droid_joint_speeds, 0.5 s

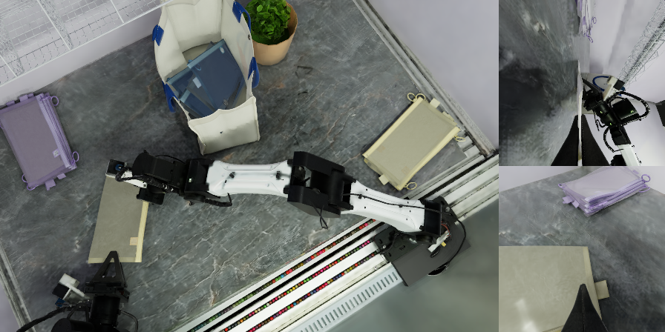R joints 50 151 122 -11 0 -1, 436 216 23, 49 58 -65, 77 -64 0, 0. L joints 37 102 8 62 64 -62, 290 329 57, 83 -50 -24, 22 -10 97, 4. Camera 102 87 1010, 22 -13 -97, -51 -86 0

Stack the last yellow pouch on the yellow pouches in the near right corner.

[0.02, -1.01, -1.18, -0.10, 0.31, 0.13, 1.00, 0.00, -0.23, -0.03, 0.04, 0.02, -0.15, 1.00]
